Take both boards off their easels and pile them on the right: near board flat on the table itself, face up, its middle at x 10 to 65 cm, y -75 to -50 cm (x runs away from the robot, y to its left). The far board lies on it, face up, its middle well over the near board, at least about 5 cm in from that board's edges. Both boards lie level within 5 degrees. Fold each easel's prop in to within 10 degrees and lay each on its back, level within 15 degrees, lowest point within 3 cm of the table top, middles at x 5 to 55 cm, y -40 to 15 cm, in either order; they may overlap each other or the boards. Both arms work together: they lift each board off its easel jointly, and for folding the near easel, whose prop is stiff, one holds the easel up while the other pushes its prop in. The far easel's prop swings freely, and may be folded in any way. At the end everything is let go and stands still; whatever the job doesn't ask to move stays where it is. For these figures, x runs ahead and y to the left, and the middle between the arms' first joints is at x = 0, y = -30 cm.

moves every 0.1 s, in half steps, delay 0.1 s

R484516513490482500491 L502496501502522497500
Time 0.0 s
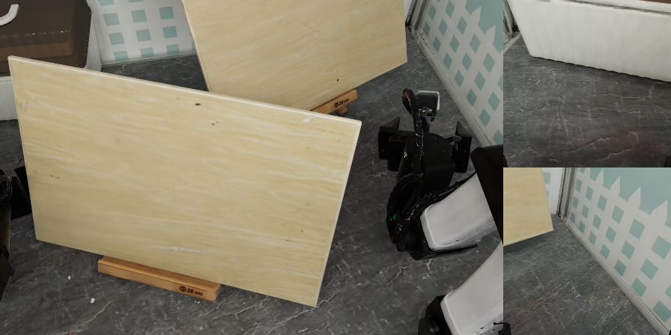C554 R579648383538512592591476466094 L397653361467531589594498535093

R467532526479462502491 L505494503503546492500
R460542540469442506479 L503486482507566490500
R453542550467428509484 L515478461509580487500
R449534552465418515473 L546468434515590486500
R441534549463410518481 L574464418519598484500
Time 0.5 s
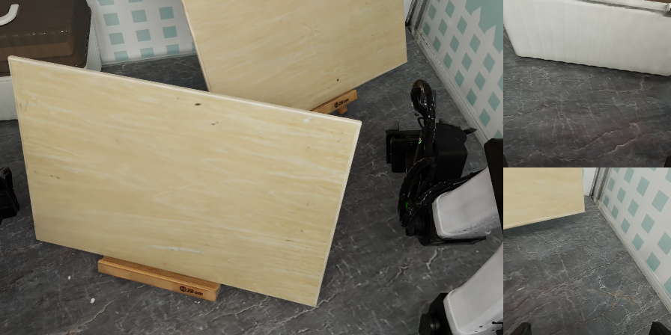C554 R577654388517527595597477490066 L390653357489531594598490515093

R445534547461406524467 L598468405520600485500
R450540544459406528477 L608470397522598486500
R461540560466418525468 L625486418520592489500
R469536576474432523480 L635498438516586494500
R460540572482448519480 L625508463511572495500
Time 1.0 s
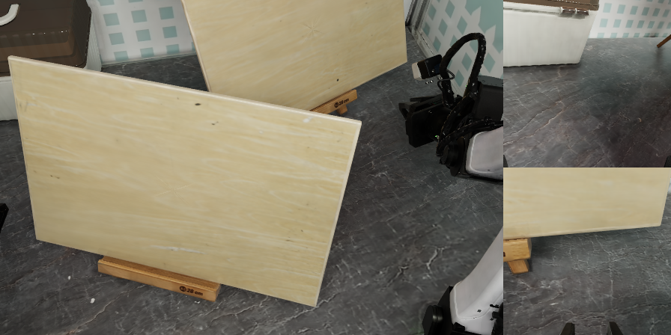C554 R575658405470543585593491537015 L402648342537519591592482466093

R456542560486462513491 L603514474505556496500
R463528528492476509500 L563512483502534497500
R473514511495484507500 L534506487502518497500
R478500500499488504500 L517504490501510498500
R483496500501490503500 L513502492501508498500
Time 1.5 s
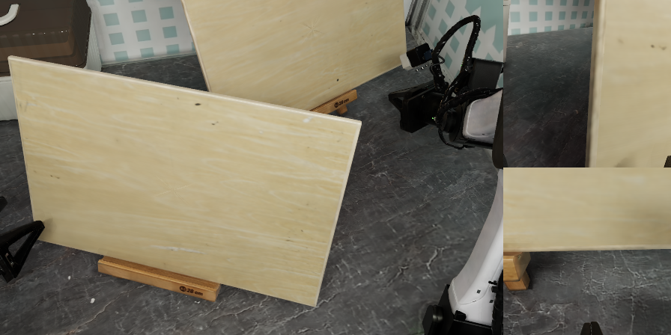C554 R572664414454546576586501551000 L416649340560516579580481443093

R486496503502492501500 L510500492501506498500
R486496503502492501500 L509502494501506498500
R489496502 L509502494
R493500500 L507502497
R496502499 L504500498
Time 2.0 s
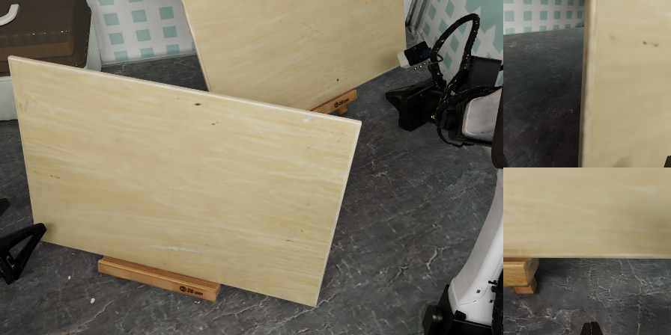C554 R570663415451545575584501554000 L417650339561515577579481441093

hold
hold
hold
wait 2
R489506516
R476512535500502500500
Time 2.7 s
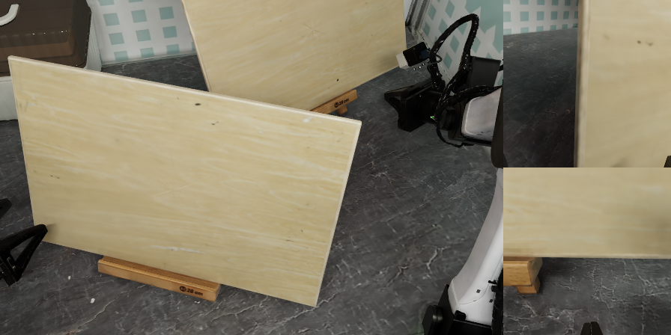C554 R570664415451546574583501555000 L417650339562515577578481440093

R458526554
R453534565503506499500
R456530553503510499500
R465522539503510499500
R477502523506514499500
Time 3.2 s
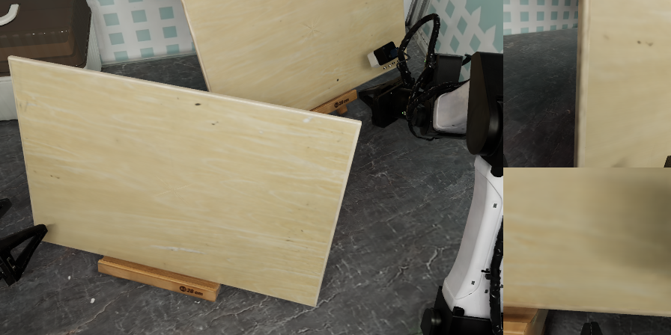C554 R558671422447547571581502559000 L417650339562515577578481440093

R483492515508516498500
R480488494508530498500
R473492472504542501500
R464490458502536501500
R451474461504524501500
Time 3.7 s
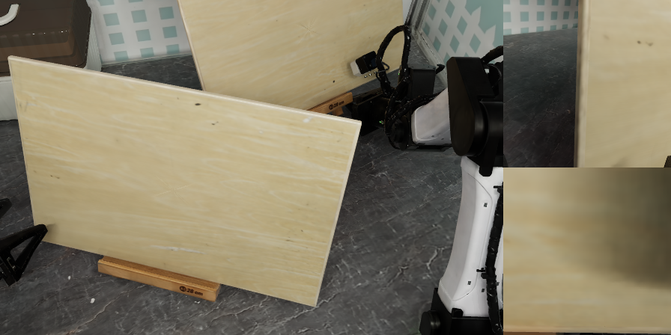C554 R551676420456549575587502550000 L417650339562515577578481440093

R487458466509514501500
R527450465508508503500
R561436447506510502500
R577424431506512502500
R561406418503522502514
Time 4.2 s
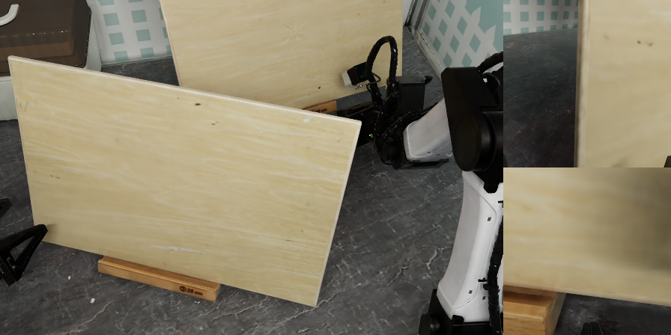C554 R548674412459550576589503546000 L417650339562515577578481440093

R538396414501528506508
R522384406502534508512
R517380395500538510505
R515384387501540513514
R520392383501542513510
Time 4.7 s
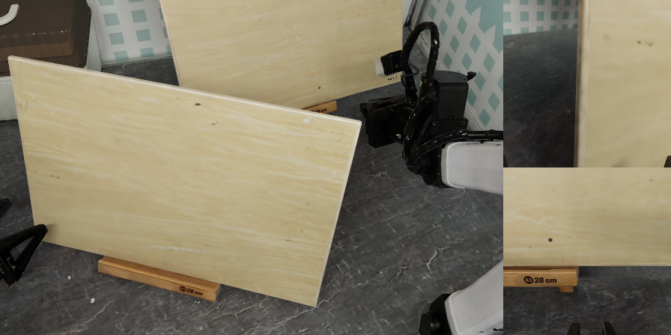C554 R554646393468543585594503534016 L417650339562515577578481440093

R526402382501544516514
R530410380500544517509
R533414379504542519514
R534410380506540519510
R536390384516538523516
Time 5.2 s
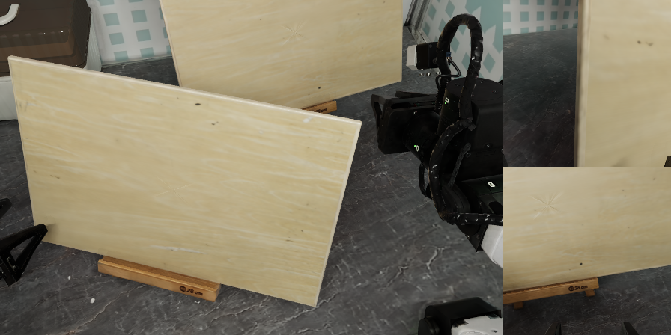C554 R552619369478529593597510520038 L417650339562515577578481440093

R538374385522536525511
R533378389527526528517
R525382393528518529512
R506424414522508528517
R492450434517502529511
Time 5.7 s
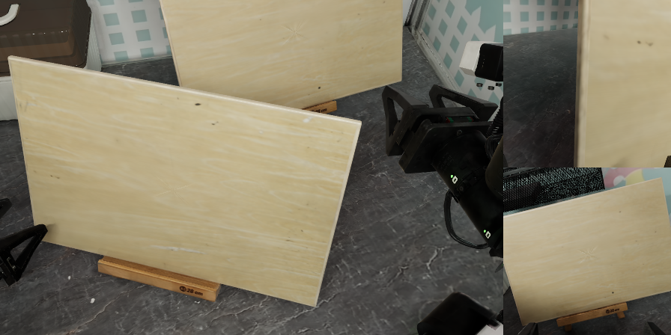C554 R547592345472506596594523526064 L417650339562515577578481440093

R479506454511502522518
R463540465508502520513
R464576478504506508515
R476582488503510502509
R503544502503516507505
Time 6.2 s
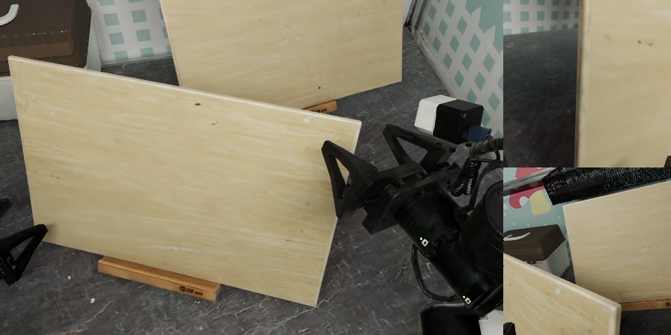C554 R531599332454501589586524545090 L417650339562515577578481441093

R517514507502514511500
R526490508503514514500
R523490509501512513500
R522496508500510510500
R520500506500510507500
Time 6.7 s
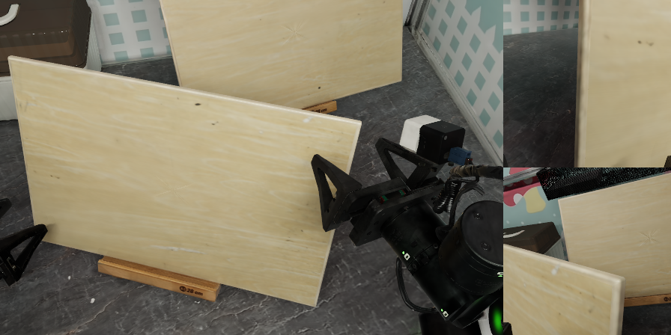C554 R530602332456499590587524542092 L417650339562515577578481441093

R515502506499508504500
R509504504501506503500
R505502503
R502502501
hold
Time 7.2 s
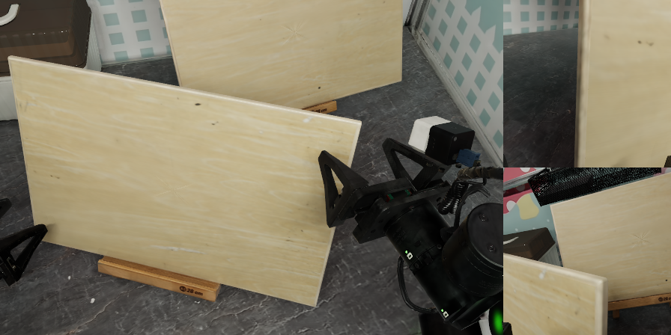C554 R532602332460498592588527539092 L417650339562515577578481441093

hold
hold
hold
R479500505499492502500 L515502496498508499500
R460498512498486506500 L531504494497516498500
R446502526497488505500 L553506500494530491500
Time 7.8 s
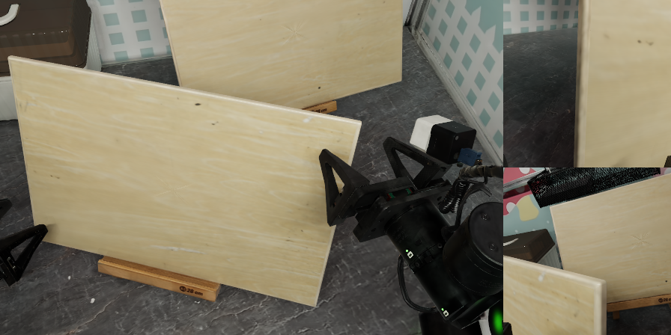C554 R532602333460498592588527539092 L418650339563515576578481440093

R431504533497486505500 L570506507494542488500
R430510534495488504500 L572506516495546487500
R437508532495490504500 L566504517497544486500
R451506522497492505500 L551502514498534489500
R466502518497494505500 L539498510501528491500
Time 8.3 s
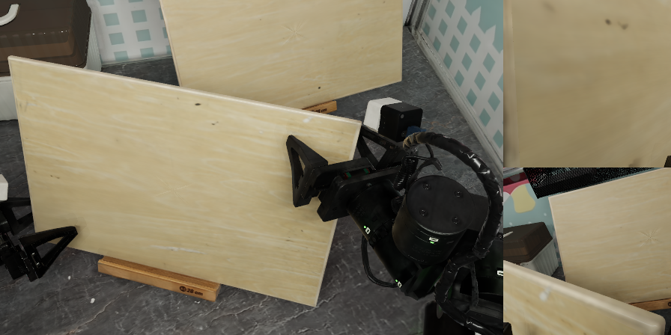C554 R523606341460502592589524538092 L430654341580515559560471426093

R479494510497496508500 L520488506503518495500
R489490505499496509500 L510486502505512496500
R492488502499496509500 L506488499505508496500
R494486501499496509500 L505490496504506498500
R494488501500498507495 L504490498504506498495
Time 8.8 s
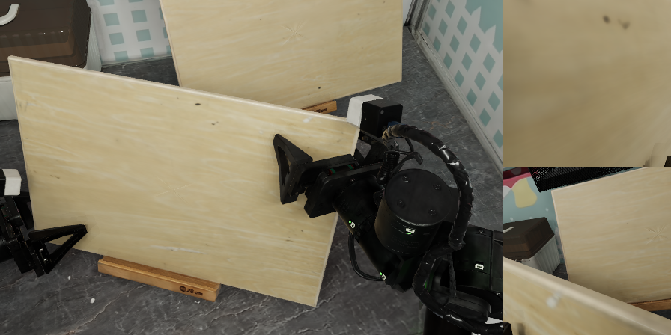C554 R520607343459503591589524539092 L433655343584513553554470422093

R494488501500498507495 L505490496502506497495
R496488499500498507492 L504492498502504497492
R496490499499498504492 L503494499501504498492
R497492501501500503492 L502496501501502498492
R500492500501500503492 L502498501500500500492
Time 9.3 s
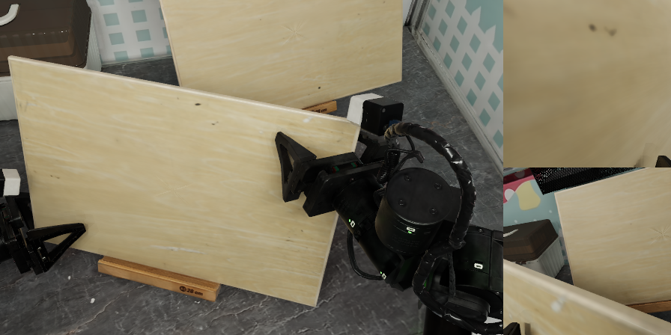C554 R520606343458502591588526540082 L434654342585512551552470420083

R500496500500500500492 L500500500500500500492
R502498501500500500492 L499502502500500500492
R502498501500500500492 L499502502500500500492
R502502501500500500492 L499500502500500500492
R501502498499500497492 L499500502500498500492
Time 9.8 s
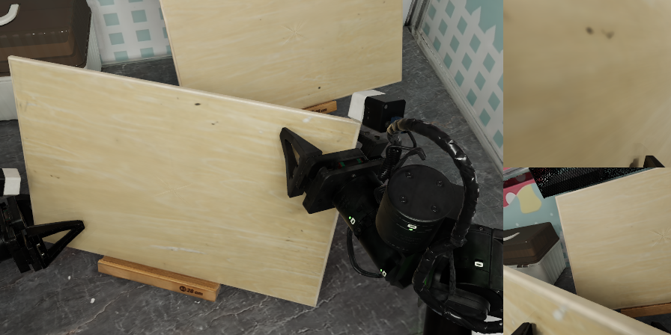C554 R520605343458501591587528540068 L434654342585511551552470420067

R501504498499500497492 L500498500500500500492
R500506500501500496492 L501498498500500500492
R500508500499502494492 L500498500502500501495
R501510503499502494495 L500498500501498503495
R501510503499504494495 L501500503501498503506
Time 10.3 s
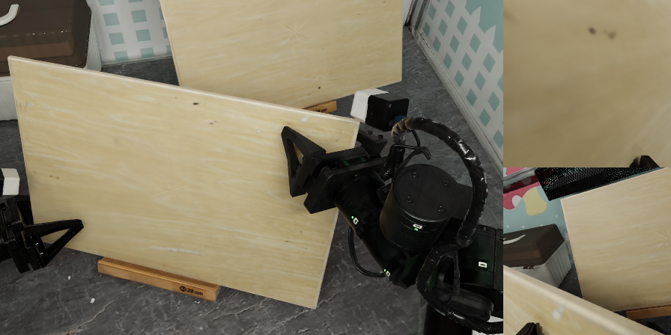C554 R519604342456501590586529542064 L434654342586511550551469420063

R501512503499504494506
R501512503499504494500
R502512504499504494500
R502510504499504494500
R502510504499504494500
R502510504499504494500
R502510504499504494500
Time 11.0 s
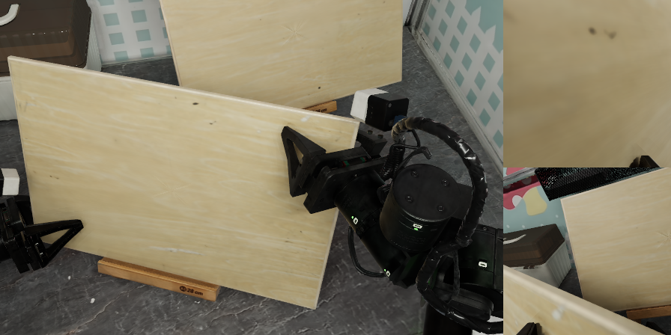C554 R519604342456501590586529542063 L434654342586511550551469420063

R502510504499504494500
R501510503499504494500
R501510503499504494500
R502510504499504494500
R504510505499504494500
R502510504499504494500
R501510503499504494500
R502480501502504501500 L503480499502500501500
R503450502504504508500 L507460497503504499500
R505430503505504506500 L506434499507504500500
R505420503504504505500 L506416502510504502500
R508438503497492505500 L516432499501496503500
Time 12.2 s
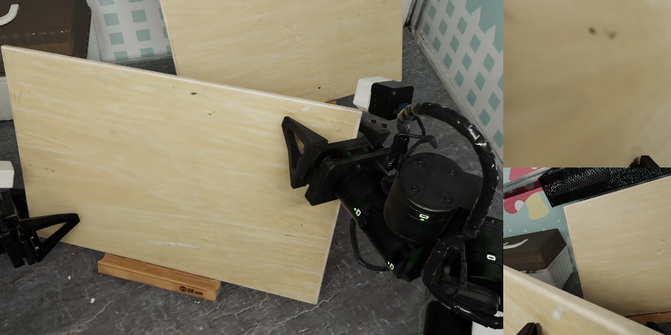C554 R519598342456500590586529542063 L434648342586510550551470419063

R509458501491480506500 L525450495491488503500
R521472505488472504500 L544464486483482503500
R527478504486464503500 L554470479479478502500
R529476501486464503500 L559472478479478502500
R526472498489464502500 L557472481482478502500
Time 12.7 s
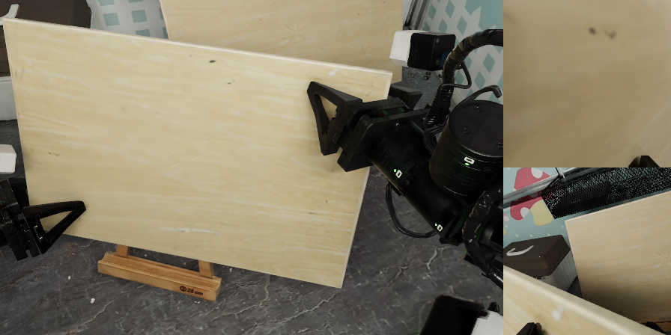C554 R525589345452502588584532545063 L439637339583514554555468423063

R521476495490466500500 L554476486483478500500
R519480494492466497500 L554478489484478499500
R516484494492464494500 L553476493484476499500
R515486496493462493500 L551474496487474498500
R518490498491460492500 L553468500487470498500
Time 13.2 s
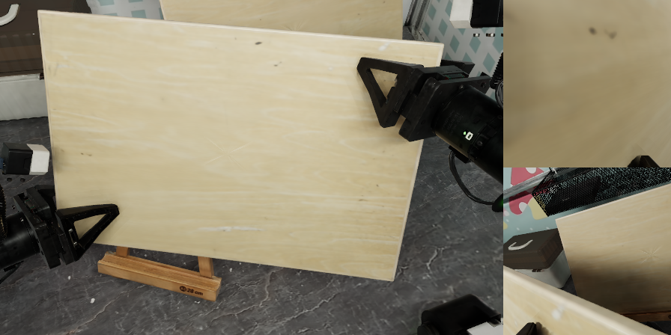C554 R540585350447511584581537546064 L454631332579521558560459431063

R525492495493460493500 L554458506492466497500
R541490494495462494500 L568444511496464495500
R552484492499462494500 L577424515502464494500
R561478493502466497500 L588418517506466495500
R561482496505470496500 L590420518507470493500
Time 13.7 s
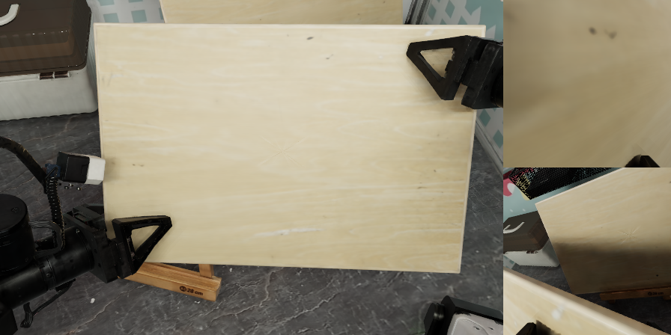C554 R554587357441524577577544546064 L470630326575529560565449443063

R559494502503474495500 L591430524507472490500
R555498504505478493500 L591434527509476484500
R565506523502484490500 L603446535507480476500
R574512537500488486500 L616456539506482467500
R564536544491490474500 L615490538495482458506
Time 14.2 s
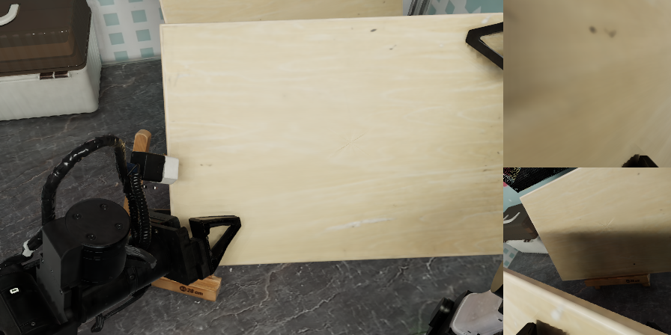C554 R575590367434531568572550548064 L494629324569536563570446453062

R554556545482490463500 L609520529485480451500
R523580540472486459500 L587550504473476452500
R501590544466482457500 L570566487463468455500
R482604544463476465500 L550566476461464465500
R476610542464474471500 L541566472459466474500
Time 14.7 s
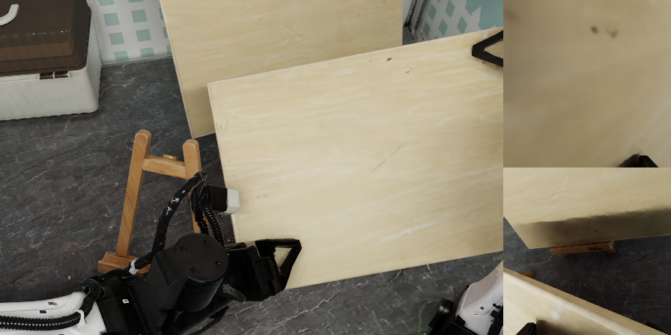C554 R584608379435554553576549543064 L513646320570540560564427474062

R475614539467476477500 L529560476460468487500
R479618537468478483500 L524560480460472494500
R482620534471478490500 L516554487462472503500
R482620534471478492500 L510554490463474508500
R474620531472480495500 L502550494463476511500
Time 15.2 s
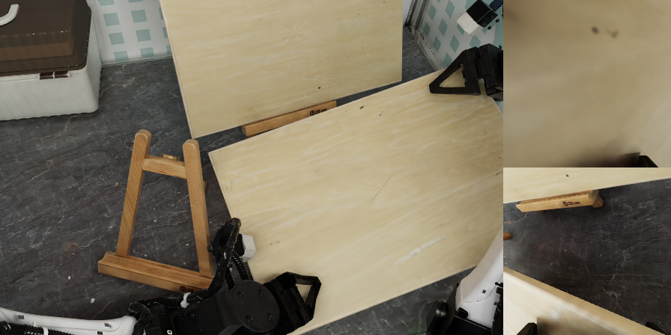C554 R579636387433570525573557538063 L520659310564552556560420505061

R468616529472480498500 L493550495465478512500
R466606525475482497500 L486544503469482513500
R467596523480484498500 L484536506472486512500
R473570518487486498500 L485528511480490511506
R480548515492488497500 L486522517486492510500
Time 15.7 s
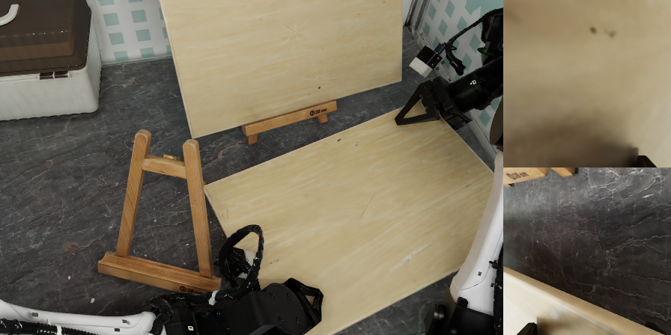C554 R573662392429570501567567530063 L521664307558565549561426527060

R489516512501490496500 L489516519493494507500
R496498509506492495500 L492514519497496508500
R500488507509494494500 L493514517500496507500
R501486506509494494500 L493512517500498507500
R501486506509494494500 L493514517500498507500
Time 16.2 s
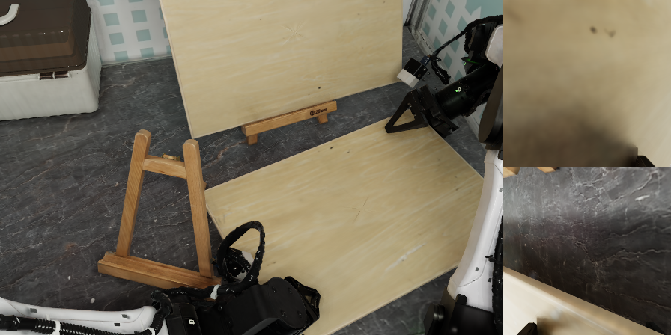C554 R571668393428570496566570528063 L520665307557568547561427531059

R501486506509494494500 L493512517500498507500
R501488506509494494500 L493512517502498508500
R501490503506494495500 L493510514502498508500
R500492500506494495500 L491508513503498507500
R500492500503494495500 L490508510503498507500
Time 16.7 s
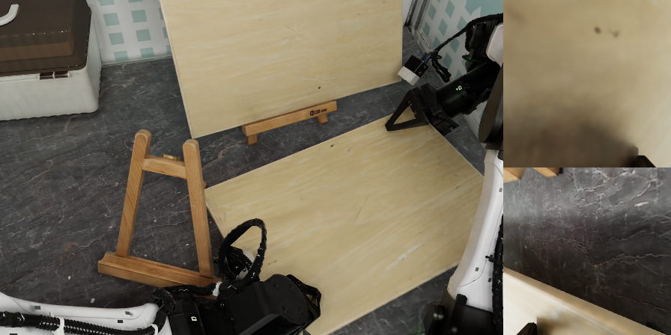C554 R571667394428570497566569529063 L520665307556568546561428532059

R499494497503494495500 L490510510503498507500
R499494497503494495500 L490510510503498507500
R499496497503494495500 L490510508503498507500
R499496497503494495500 L490510508503498507500
R501496496503494495500 L489510509503498507500
R499496494503494495500 L489510509503498507500
R499496497503494495500 L490510508503498507500
R501496496503494495500 L490510508503498507500
R501496496503494495500 L490510508503498507500
R499496494503494495500 L490510508503498507500
R499496494503494495525 L490508508503498507500
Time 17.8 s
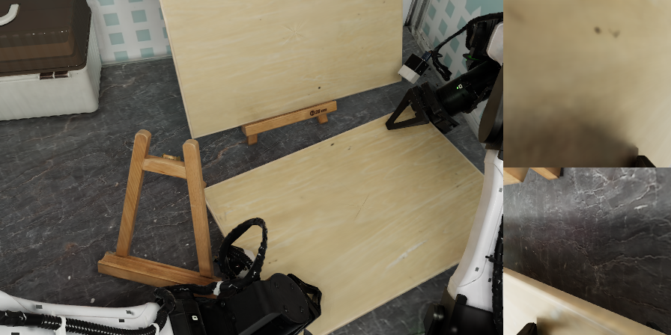C554 R571667394429570498566569530063 L521665308556568547561428532059

R499496494503494495525 L490508508503498507500
R491486496499500504515 L494504505502498501506
R485476494495508514500 L509486497500498490500
R484472491493510517500 L516482494499498487500
R484474491493510517500 L515482493499498487506
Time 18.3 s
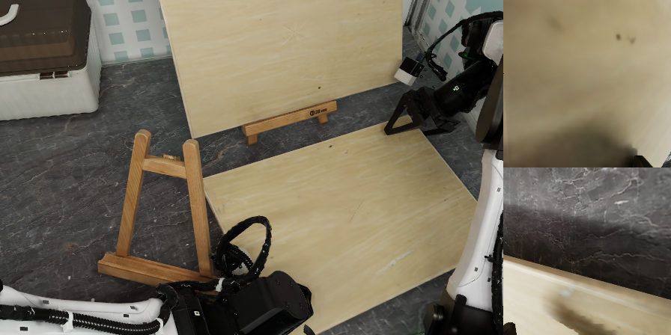C554 R573670395437577496570560538087 L517668310550572548567433531056

R493486500501512503500 L513484495498500489500
R499500509508512488500 L509486497497500491500
R506506509512510476500 L506490499497500493500
R515510510514506469500 L504492498499500494500
R519518511510504468500 L500496500498500496506
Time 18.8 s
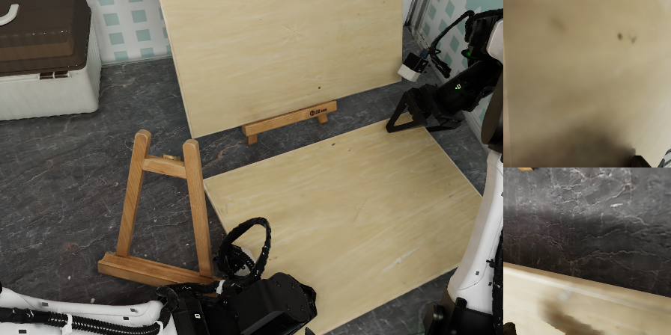C554 R574668395442581503575553539088 L519667309553570548564430531054

R524524514508502471500
R532526520506502477500 L496502499
R539524525505502482500 L493506500498498503506
R532498524507502486500 L494504501501500503537
R529474528509502487500 L500500500502500501538
